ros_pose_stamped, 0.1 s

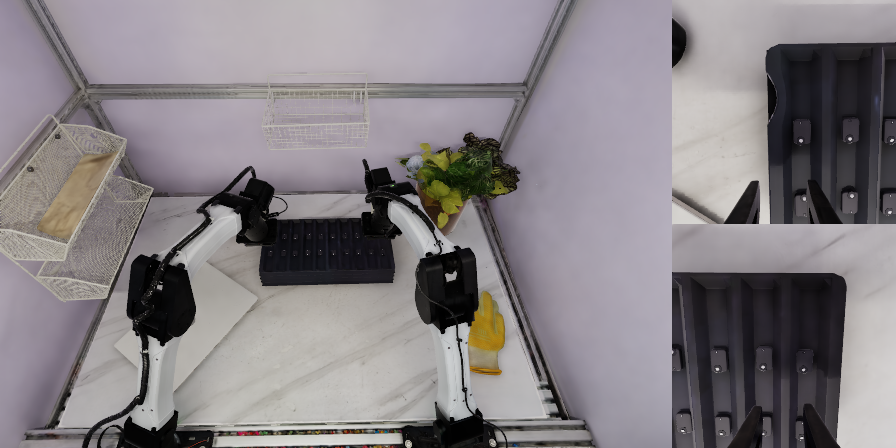R 494 -185 102, 30 3 -95, 4 -100 -2, 26. L 486 131 97, 36 -3 -93, -3 -100 2, 27. Camera -121 -55 905, 63 -2 -77, -2 -100 0
right_pose: {position: {x: 0.4945, y: -0.1845, z: 0.1023}, orientation: {x: -0.988, y: -0.018, z: -0.154, w: 0.013}}
right_gripper: {position: 0.0261}
left_pose: {position: {x: 0.4859, y: 0.1313, z: 0.0965}, orientation: {x: 0.983, y: -0.012, z: 0.183, w: 0.014}}
left_gripper: {position: 0.0266}

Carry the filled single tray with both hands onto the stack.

right_pose: {position: {x: 0.4922, y: -0.1866, z: 0.1341}, orientation: {x: -0.987, y: -0.005, z: -0.163, w: 0.012}}
right_gripper: {position: 0.0269}
left_pose: {position: {x: 0.4877, y: 0.1346, z: 0.1352}, orientation: {x: 0.979, y: 0.006, z: 0.202, w: 0.011}}
left_gripper: {position: 0.0264}
